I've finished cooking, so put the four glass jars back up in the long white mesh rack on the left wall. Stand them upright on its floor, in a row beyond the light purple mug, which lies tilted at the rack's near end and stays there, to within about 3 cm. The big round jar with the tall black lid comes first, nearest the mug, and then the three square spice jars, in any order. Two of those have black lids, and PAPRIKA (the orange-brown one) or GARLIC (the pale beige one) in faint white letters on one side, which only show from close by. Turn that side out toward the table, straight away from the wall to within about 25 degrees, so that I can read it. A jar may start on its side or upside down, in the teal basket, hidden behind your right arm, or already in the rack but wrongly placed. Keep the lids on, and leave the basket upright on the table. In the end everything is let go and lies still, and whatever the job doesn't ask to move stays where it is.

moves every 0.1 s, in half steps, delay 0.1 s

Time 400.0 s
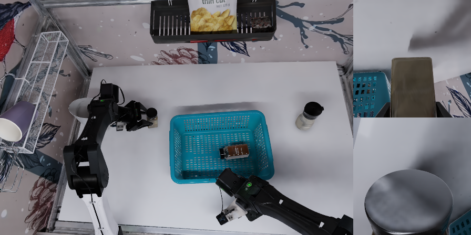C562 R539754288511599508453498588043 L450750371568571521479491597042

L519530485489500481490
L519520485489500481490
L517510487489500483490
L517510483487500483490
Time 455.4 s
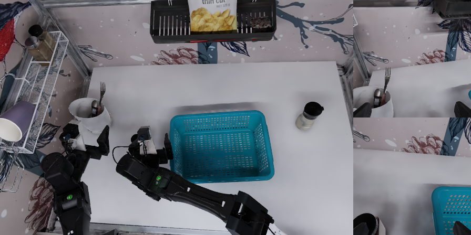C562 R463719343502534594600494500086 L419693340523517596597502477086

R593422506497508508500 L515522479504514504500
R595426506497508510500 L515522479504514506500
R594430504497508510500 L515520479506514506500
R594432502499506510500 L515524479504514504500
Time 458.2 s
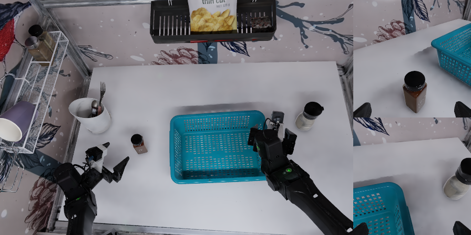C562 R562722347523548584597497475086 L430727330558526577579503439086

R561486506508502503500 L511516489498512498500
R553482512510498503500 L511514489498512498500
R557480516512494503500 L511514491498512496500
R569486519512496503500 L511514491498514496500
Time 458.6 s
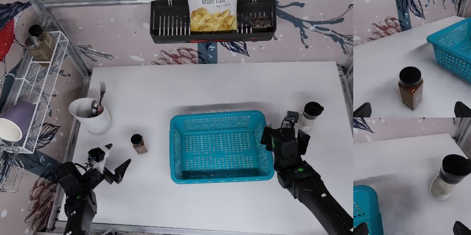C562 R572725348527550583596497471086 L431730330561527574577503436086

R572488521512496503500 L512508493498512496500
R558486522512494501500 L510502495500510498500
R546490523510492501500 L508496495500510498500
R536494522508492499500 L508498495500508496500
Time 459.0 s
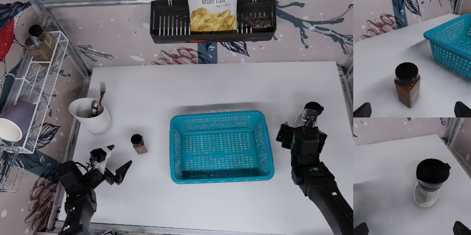C562 R586727350529549582595499468086 L431732330563528572575502434086

R525492518506492500500 L508498495500508496500
R521490513506494500500 L508498495498506496500
R517488511506494500500 L506496496500506496500
R517486511508496499500 L506494496500506496500
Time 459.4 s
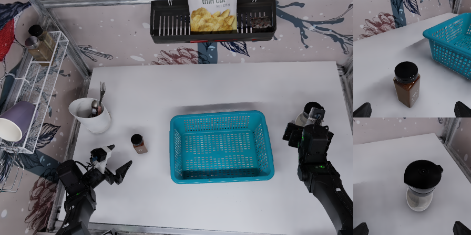C562 R591729352528549582595499468086 L431733330564529571574502433086

R515486509508496499500 L506496496500504496500
R515486509506498500500 L506496496500504496500
R515486507506498500500 L504496498
R517488507 L502496500
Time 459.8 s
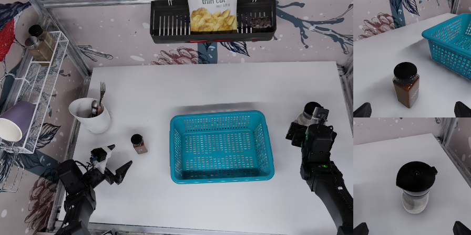C562 R594730352529549582594499467086 L431733330565528570573501432086

R511484509506498500500
R507480508508498499500
R501478508508496499500
R501476508508496499500
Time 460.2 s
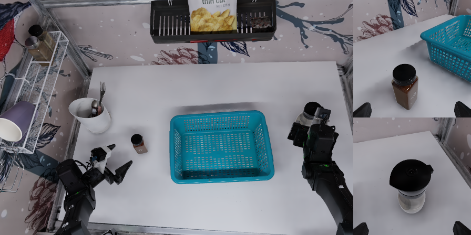C562 R595731352530550581594499466086 L432732330566528570572501431086

R501478508508496499500
R501476508508496497500
R500478506508498497500
R500480504506498498500
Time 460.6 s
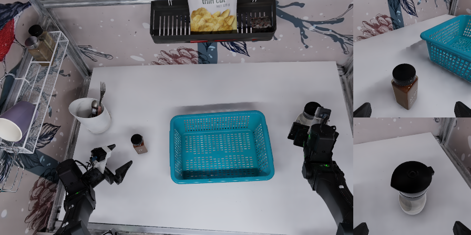C562 R595731353529549582594499467086 L432732330566528570572501431086

R500484504
R500486502
R502486502
R502486500
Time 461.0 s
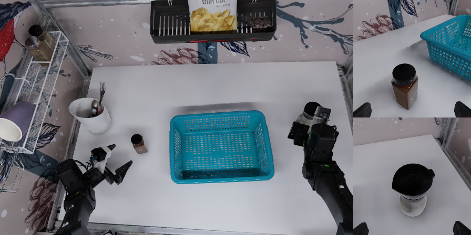C562 R595730353529548583595499468086 L432732330566528570572501431086

R502488500
R500492502
hold
hold
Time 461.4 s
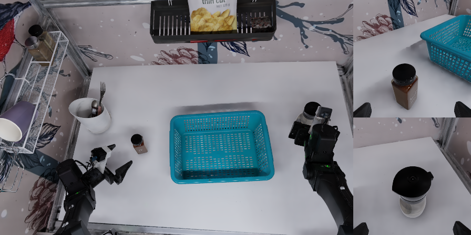C562 R596729353529547583595499468086 L432732330566528570572501431086

hold
R501498510502500500500 L499496508502498500485
R501498516504498500500 L495492516506494500485
R506506530 L498490524510492499491
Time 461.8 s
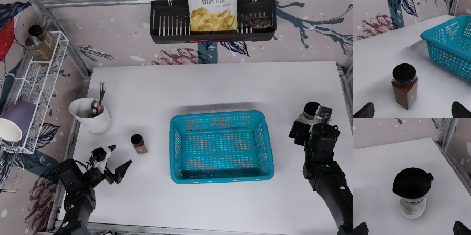C562 R596728354529546584595499468086 L432732330566527570573500431076

R511520539 L500492528514492499500
R515536545 L506498526514490499500
R515542545 L506502526514490497500
R513538543 L508500526516488497500
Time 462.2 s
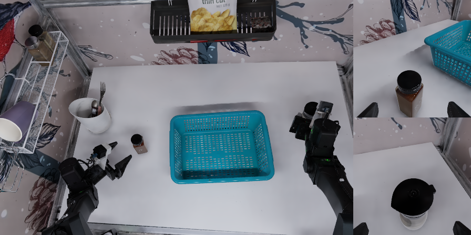C562 R598730360529545584595500468086 L433732334566523572574501432071

R513534541 L506498528516488497500
R511532539 L508498526516488497500
R510534535 L506494528518488497500
R510534531 L506498526516486497500
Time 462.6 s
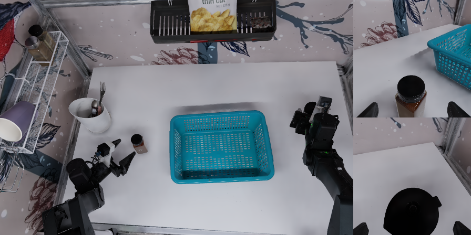C562 R600732366528545585595500468086 L435734337565518574575500434071

R508534528 L506498524516486497500
R508532524496500500500 L510500525514486497500
R507532522 L512504529512486497500
R505532516 L518506535508488497500
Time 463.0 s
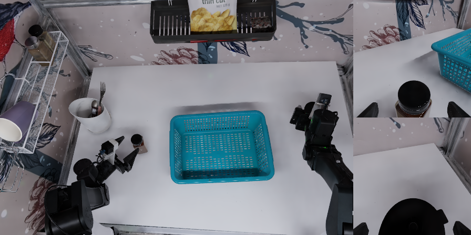C562 R601735370529545585595500468086 L437737341563515576577499436071

R505532510494500500500 L521506541506490500500
R502530504494500502500 L517498541508492501500
R502528502494500502500 L515496537508492501500
R502528500494500500500 L508498524506492502500
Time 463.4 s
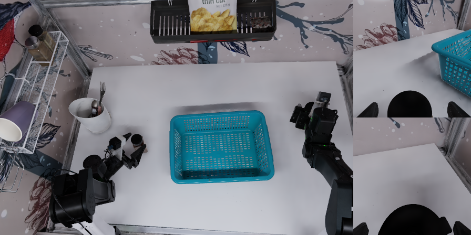C562 R601736371529545585595500468086 L443739346564514576576498436071

R502528500494502500500 L505498514504494502500
R500528500494500500500 L499496508504494502500
R500528500494500500500 L496496506504496502500
R500524500494500502500 L496496504504496502500
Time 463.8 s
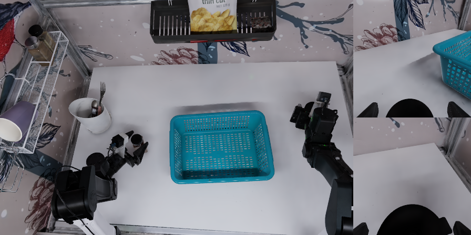C562 R602737371529546584595500468086 L444740348564514576577498436071

R500514500 L496496504504496502500
R500504500498500500460 L496498504502496502460
R500500500500500500460 L496498504502494502460
R500500500500500500460 L496498502502496502460
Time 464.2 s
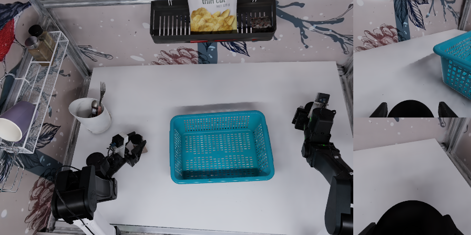C562 R602739372529547584595499468055 L444740349563513576577499436042

R500502500498500500460 L498500500502498502460
R500502498498500500460 L500500500502498502460
R500502498498500500460 L500500500502498502460
R500496494496500500490 L500500498498498500490
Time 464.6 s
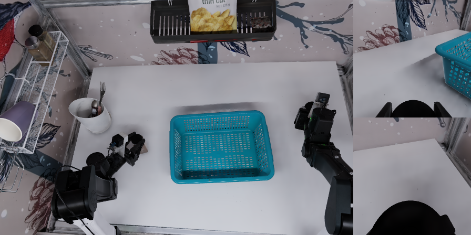C562 R602739372529547584595499468054 L444740349563513577578499437042

R499492490490500503490 L500502496496500500490
R493462492494500502490 L500494496494500500490
R488434497498498502490 L500486494492500499490
R488436495 L500488494492500499490
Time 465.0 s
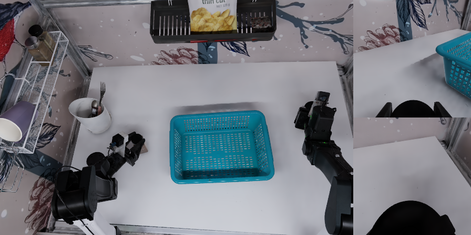C562 R602739372528550582595499468054 L444740349562514577578498438042

R470416508512494499490 L500480496
R456394525524492498490 L498472500498498500490
R442376538532488498490 L496464500
R429360545538486497490 L492454507502496500490
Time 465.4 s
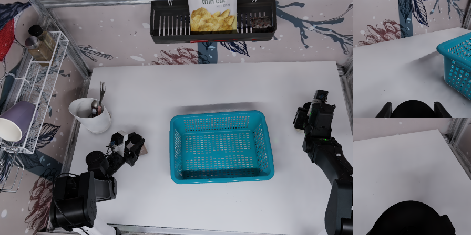C562 R599738371526555579596498470054 L443739348561518577579495439042

R450370535536490500490 L494460506
R450368533536492500490 L493456513504494500490
R448366532536492500490 L489450517506492500490
R434360535538490501490 L484436523508488499490
